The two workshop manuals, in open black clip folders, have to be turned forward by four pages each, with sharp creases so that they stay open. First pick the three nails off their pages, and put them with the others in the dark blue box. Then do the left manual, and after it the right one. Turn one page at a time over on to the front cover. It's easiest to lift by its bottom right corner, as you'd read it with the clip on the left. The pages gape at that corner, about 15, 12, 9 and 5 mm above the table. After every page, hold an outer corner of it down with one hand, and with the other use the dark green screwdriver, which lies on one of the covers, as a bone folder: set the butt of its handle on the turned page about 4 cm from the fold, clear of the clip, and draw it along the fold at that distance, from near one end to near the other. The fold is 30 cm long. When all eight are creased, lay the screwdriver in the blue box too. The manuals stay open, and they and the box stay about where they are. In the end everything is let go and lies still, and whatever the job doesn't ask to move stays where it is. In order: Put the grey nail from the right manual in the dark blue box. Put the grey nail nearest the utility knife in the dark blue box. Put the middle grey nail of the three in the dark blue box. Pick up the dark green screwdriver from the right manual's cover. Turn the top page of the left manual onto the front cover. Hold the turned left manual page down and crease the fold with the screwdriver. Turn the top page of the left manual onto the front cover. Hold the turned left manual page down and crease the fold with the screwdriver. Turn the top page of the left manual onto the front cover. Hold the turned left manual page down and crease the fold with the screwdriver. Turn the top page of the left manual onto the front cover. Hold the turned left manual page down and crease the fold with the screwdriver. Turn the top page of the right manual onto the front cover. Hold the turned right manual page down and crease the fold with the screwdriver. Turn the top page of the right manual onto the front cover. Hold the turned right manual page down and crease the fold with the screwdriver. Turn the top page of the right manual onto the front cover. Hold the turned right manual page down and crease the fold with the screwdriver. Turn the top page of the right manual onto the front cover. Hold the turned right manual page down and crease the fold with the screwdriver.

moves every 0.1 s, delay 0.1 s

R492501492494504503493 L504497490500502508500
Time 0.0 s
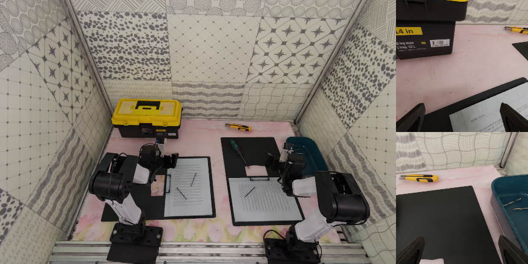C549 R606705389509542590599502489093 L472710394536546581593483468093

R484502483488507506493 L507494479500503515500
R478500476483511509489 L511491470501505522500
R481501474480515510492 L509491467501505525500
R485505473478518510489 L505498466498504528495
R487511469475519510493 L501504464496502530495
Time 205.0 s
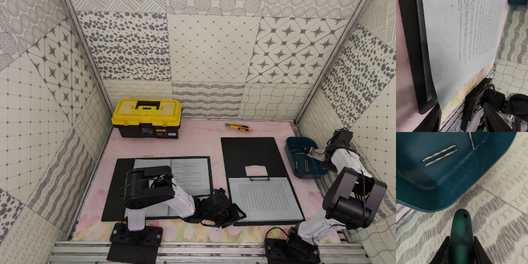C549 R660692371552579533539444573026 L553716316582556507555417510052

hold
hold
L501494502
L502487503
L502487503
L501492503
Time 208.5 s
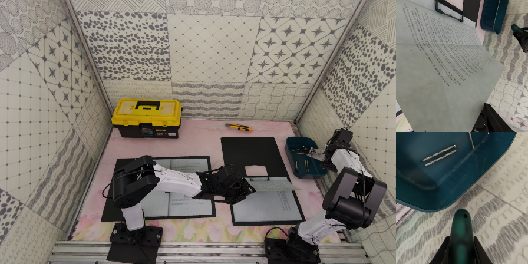C549 R660692371552579533539444573026 L561693336580558516556419515052

L492474537502493506500
L492477538502494506500
L493481538502495507500
L493491539501498508500
L494500538501502509500
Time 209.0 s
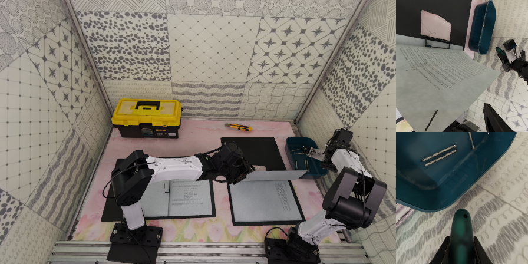C549 R660692371552579533539444573026 L560680354576559526557420517052

L494505538500505510500
L495507536500508509500
L497508535501510508500
L497509534501512507500
L497513533501513506500
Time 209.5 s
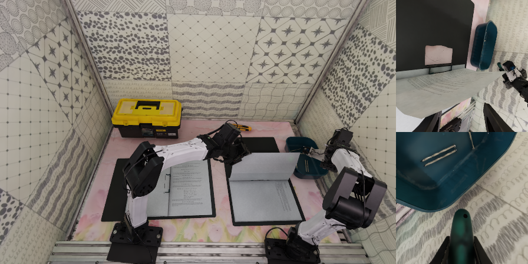C549 R660692371552579533539444573026 L559681373572565524564425513052

L497516532501514505500
L497517531501514505500
L498522528501514504500
L499526526501515504500
L499530523501515503500
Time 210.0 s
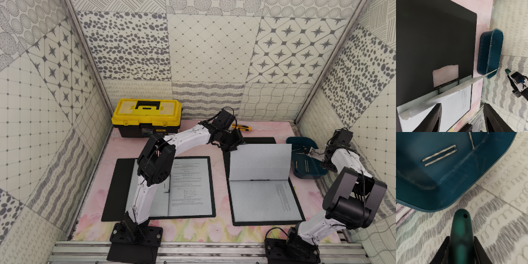C549 R660692371552579533539444573026 L558687390571568518569428502052

R485502500500502500490 L500532521500514503500
R470503499500504501490 L500533519501514502500
R457504498499505501490 L501532518501513502500
R464507495498505502490 L501522510501511501500
R467509491497508502490 L501523509500510500500
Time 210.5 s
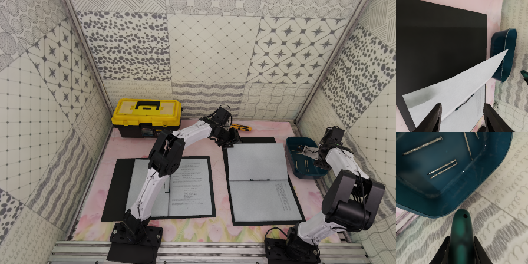C549 R649691374551578535539442572026 L558700401570570510571430491052

R467511488497510501490 L501525508499510500500
R460511487497511501490 L502530512499510500500
R467510489497508501490 L500528508498508500500
R470508488497510500490 L499524500497505501500
R469509487497511500490 L500517494497504500500
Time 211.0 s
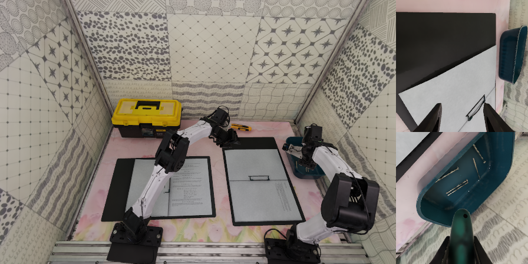C549 R636693373551580532545444570026 L557710407570571505571431486052

R462508488497511499490 L503513494499503499500
R470507490498509499490 L503513494499503499500
R473510490497510499490 L502517494
R473513492497511499490 L501520493497502500500
R473514493497511498490 L500521493497501500500
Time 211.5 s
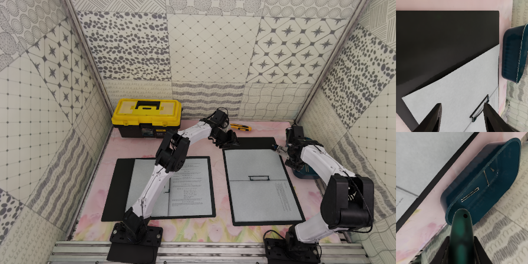C549 R621695372551581528550446567026 L557711407571570504570430483052

R479526495498508498490 L499522492497501500500
R492535495498507497490 L499523492497501500500
R501542495498506496490 L499520493
R504545495498504496490 L500516495
R505539498499503496490 L500515495
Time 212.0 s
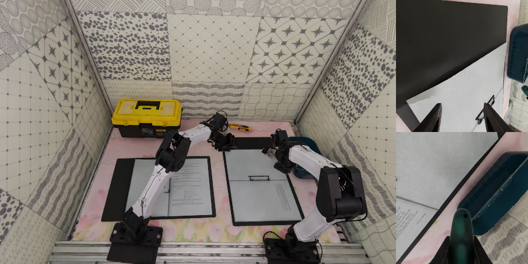C549 R615707371551583523554448567026 L557716406571571504570431484052

R504528500500503497490 L499513495
R503522501501502497490 L499515494
R503521499500502497490 L498516494497501500500
R502521496499502496490 L498516494497501500500
R502521495497502496490 L498515494497501500500
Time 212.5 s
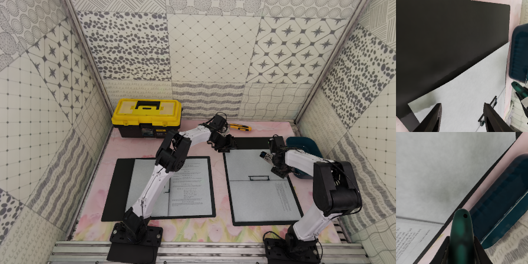C549 R615714372551582525554446565026 L556717405571570504570430484052

R502519493497502496490 L497516494497501501500
R503518493497502496490 L497517493496501502500
R502518491497502496490 L496518493496501502500
R502517491497502496490 L496518493495501502500
R502515491497501496490 L496517493496501502500
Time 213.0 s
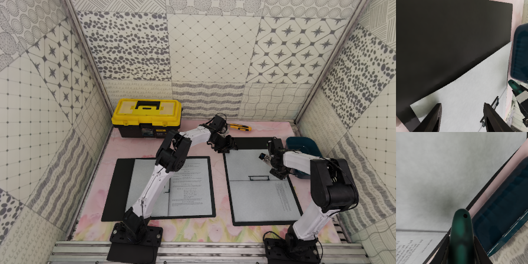C549 R615718372552582525555446564026 L556719405571571504570431484052

R502512492497501496490 L497515493496501502500
R502510493497501496490 L497513493496500502500
R502509492497501496490 L497513493496500502500
R502510492496501496490 L497513493496500502500
R502510491496501496490 L497513493496500501500
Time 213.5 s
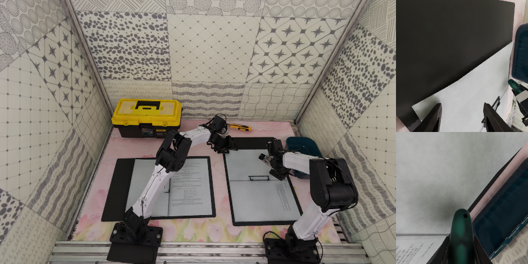C549 R615718372552582525555445564026 L556720405570571503570431484052

R502508492496501497490 L497512493496500501500
R501504494498501498490 L497512493496500502500
R502504494 L497512494497500503500
R502504494 L497512494497499504500
R502504494497500500490 L497512495497499504500
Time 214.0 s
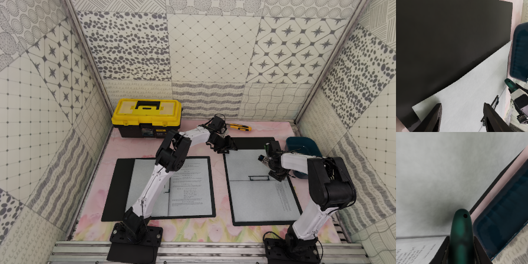C549 R615719372554580525553444564026 L556720405572569502569429484052

R501504495497500500490 L496512495497499504500
R500504495497500500490 L496511496497499504500
R500504495497500500490 L496512496497499504500
R500504496 L496511496497499503500
R500504496 L497510496498499503500
R500504496 L497510496498499503500
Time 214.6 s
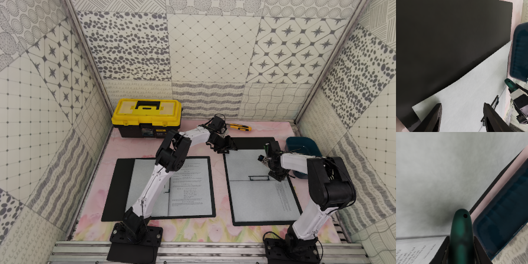C549 R615719372555580525553444564026 L556720405572569502569429484052

R491503499497499501490 L494510495498499503500
R481502501498499502490 L492510493498500503500
R472502502498499503490 L492510493498500503500
R464501503498499506490 L492510493497500503500
R455502503498498509490 L492510493497499504500
R450503504499497511490 L493510493497499504500
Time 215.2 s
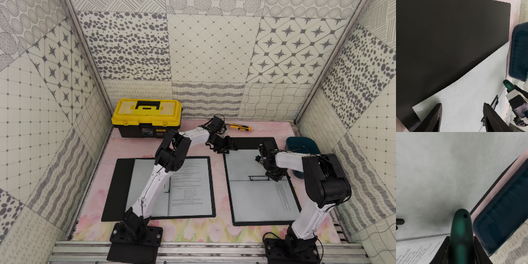C549 R609719371560577522550442565026 L556720405573568503567428483052

R447503503501497511490 L493510493496499505500
R445504503502497512490 L493510493496499505500
R443504503503497512490 L493510493496499505500
R443504504503497512490 L493510493496499505500
R442504504504497512490 L493510493496499505500
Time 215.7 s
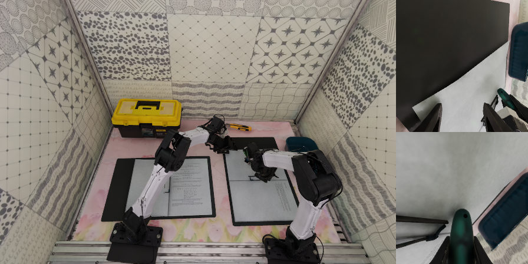C549 R596719371560576525547441566026 L556720405574568503567428483052

R441503505504497513490 L493510493496499505500
R440503505504497513490 L493510493496499505500
R440503505504498513490 L493510493496499505500
R440503505504498513490 L493510493496499505500
R439503504504498513490 L493510493496499505500
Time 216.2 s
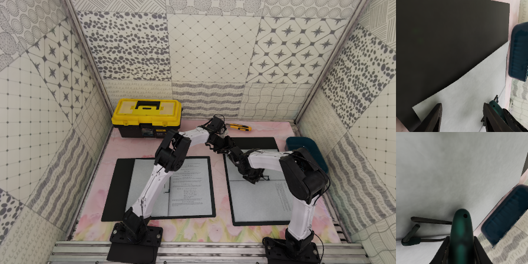C549 R582719370560574531543438566026 L556720405574568503567428483052

R439503504504496514490 L493510493496499505500
R438503504505494513490 L493510493496499505500
R439503504505493513490 L493510493496499505500
R442503504505493513490 L493510493496499505500
R450503504504494513490 L493510493496499505500
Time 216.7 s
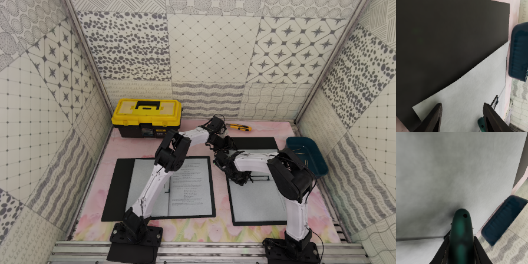C549 R567719370558572539537435566026 L556720405573568503567428483052

R453503505504495514490 L493510493496499505500
R455503505503495514490 L493510493496499505500
R455503506503495514490 L493510493496499505500
R456503506503496514490 L493510493496499505500
R460503507503497514490 L493510493496499505500
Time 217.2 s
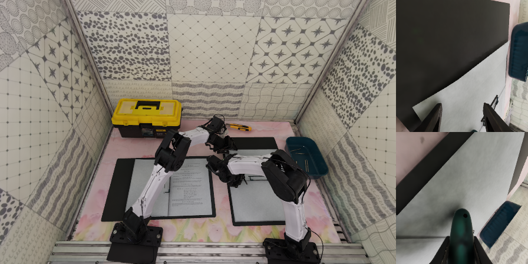C549 R561720369556570544532433567026 L556720405573568503567428483052

R462502507502498515490 L493510493496499505500
R462502506502498515490 L493510493496499505500
R460502506502498515490 L493510493496499505500
R459502506502498514490 L493510493496499505500
R462502506502498514490 L493510493496499505500
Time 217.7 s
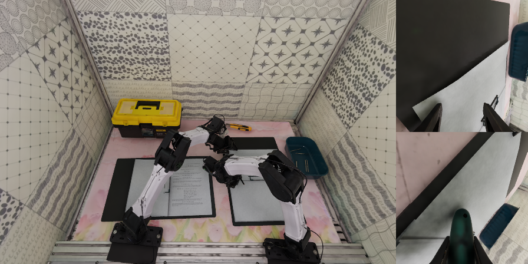C549 R557720369555570545532432566026 L556720405573568503567428483052

R467502505501499514490 L493510493496499505500
R470502505501499514490 L493510493496499505500
R470502505501499514490 L493510493496499505500
R470502505501499514490 L493510493496499505500
R470502505501498514490 L493510493496499505500
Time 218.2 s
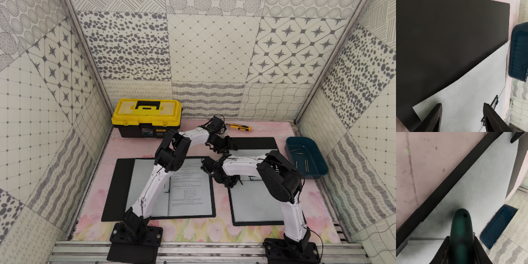C549 R556720369554571545533433566026 L556720405573568503567428483052

R473502505501499512490 L493510493496499505500
R483503503500499509490 L493510493496499505500
R491502502500500505490 L493510493496500505500
R498502501 L493510493496500505500
R498502501 L493510493496499505500
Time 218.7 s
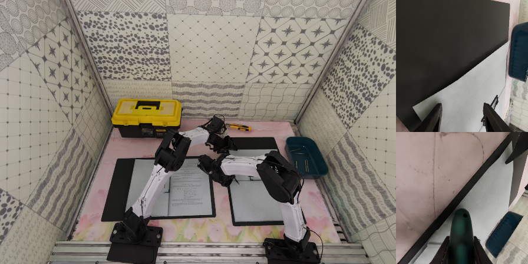C549 R550720370547575547538435566026 L556720405573568503567428483052

R507489500499500501490 L493510493496499505500
R516477498 L493510493496500505500
R522469497499500499490 L493510493496500505500
R531458495499500496490 L493510493496499505500
R543451495500501492490 L493510493496499505500
R550452494499502488490 L493510493496500505500
R559458492498502487490 L493510493496500505500
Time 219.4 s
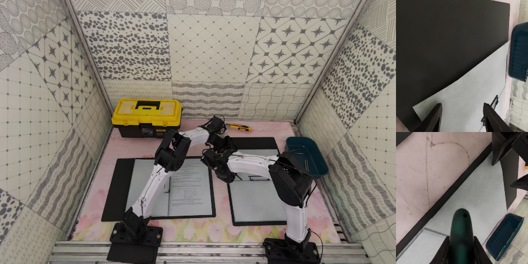C549 R551710371540579547544439566026 L556720405573568503567428483052

R563465491496501487490 L493510493496500505500
R567469490496501486490 L493510493496499505500
R568471491495501487490 L493510493496499505500
R566474491495501488490 L493510493496500505500
R566476491495501489490 L493510493496500505500
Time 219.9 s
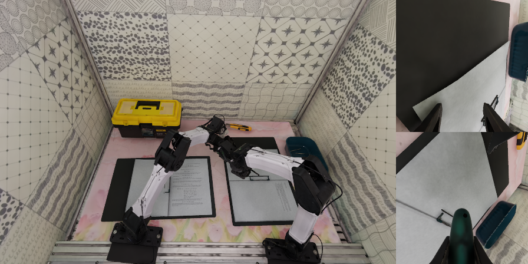C549 R568701370543579543543440567026 L556720405573568503567428483052

R553481491496500489490 L493510493496499505500
R551481491496500490490 L493496493497500505500
R553482491495500490490 L492482493497500504500
R560481490495501490490 L492468493497500504500
R551482490496501491490 L493469493498500503500
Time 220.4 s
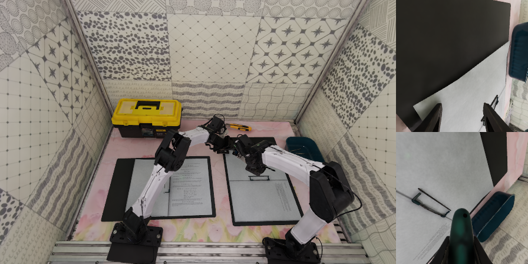C549 R584697370545580539544442569026 L555720405572569502569429485051

R549483489496500491490 L495458492
R551484489495500491490 L498445491
R559484488494500491490 L500434491503500496500
R549485488495501491490 L504433496506501494500
R546488488496499491490 L508433487508500491508
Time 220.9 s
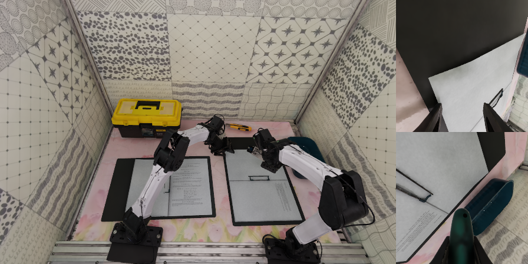C549 R600692371547581536544444570026 L550717399565576496575435492053

R548491488495499492490 L510438476508499489508
R556492488496500492490 L511442465508498488505
R547490489497501492490 L516441481510499487500
R543492490497499493490 L519439487512498485508
R544495491497499493490 L518439488513496484507
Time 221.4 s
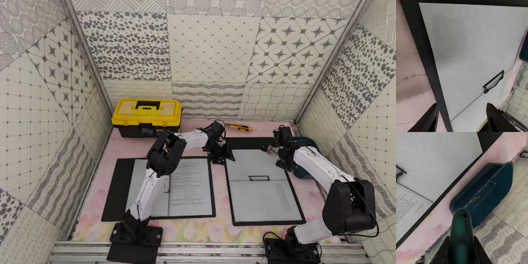C549 R612692371547581535543444571026 L549715384564576493576435495063

R553497490497500493490 L514442476511496485500
R544496489497500493490 L517442484511497485500
R542495490498499493490 L520440485511497484507
R543495491498499494490 L518443484511496483507
R550496491498500494490 L514447474509495484500
